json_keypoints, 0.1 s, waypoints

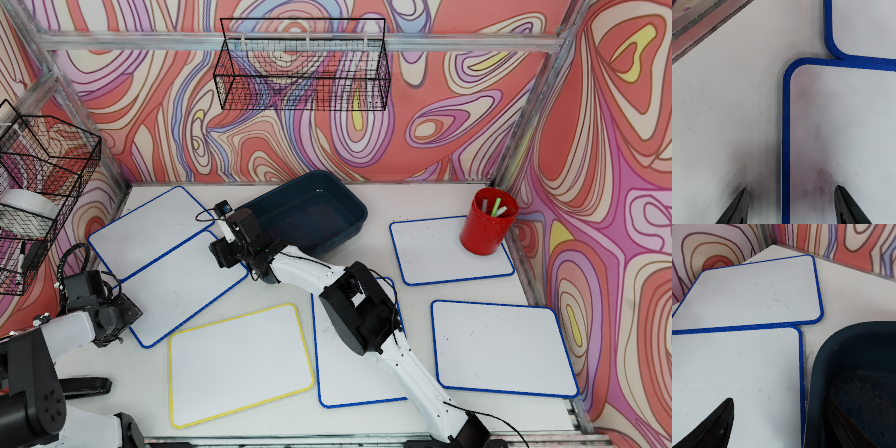R 472 207 75, 54 68 -51, 71 -69 -17, 64. L 295 425 20, 46 23 -86, 69 -70 19, 58. Camera -120 -74 868, 63 0 -77, -1 -100 0
{"right": {"points": [407.6, 126.3, 135.4, 442.4, 236.0, 81.6, 501.3, 178.6, 67.5]}, "left": {"points": [239.4, 397.2, 123.0, 321.9, 397.6, 27.5, 268.2, 452.1, 13.0]}}

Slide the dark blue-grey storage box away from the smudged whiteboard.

{"right": {"points": [402.0, 121.7, 116.1, 432.9, 228.7, 54.6, 491.9, 169.9, 40.1]}, "left": {"points": [241.6, 399.8, 115.5, 323.5, 399.6, 19.4, 269.2, 454.3, 5.0]}}
